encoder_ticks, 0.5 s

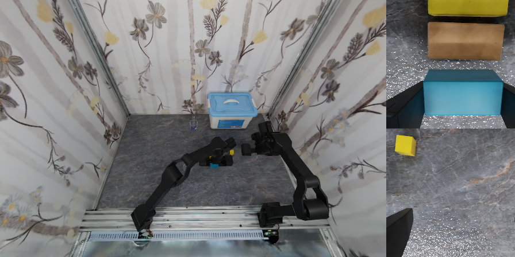R joints 4 81 70 -62 1 4, 302 -286 162, 31 0 -95, -1 -100 -1, 74. L joints -54 135 120 -73 -3 -54, 280 -70 56, 7 0 -100, 0 -100 0, 47. Camera -121 64 894, 63 -1 -77, -1 -100 0
2094,2964,2849,1347,2059,2097,74,1431,3585,3416,1217,2009,1432,47

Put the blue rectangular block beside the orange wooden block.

2094,2964,2849,1347,2059,2097,74,1428,3590,3388,1253,2011,1425,41
